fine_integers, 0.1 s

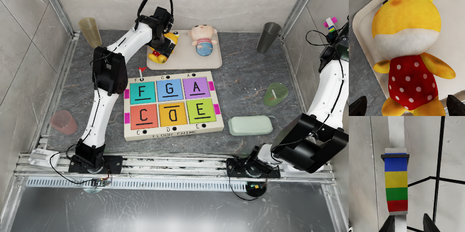R 254 -570 314, 25 -81 -53, 0 -55 84, 33. L 545 83 96, 47 -2 -88, -44 -88 -21, 91. Camera -197 -1 840, 45 1 -89, 2 -100 1
25374,-57006,31402,21360,1455,2651,3330,54456,8255,9608,-28602,7447,-7235,9148

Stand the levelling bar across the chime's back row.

25183,-57104,30576,21549,1486,2572,3343,54457,8250,9628,-28604,7447,-7241,9220
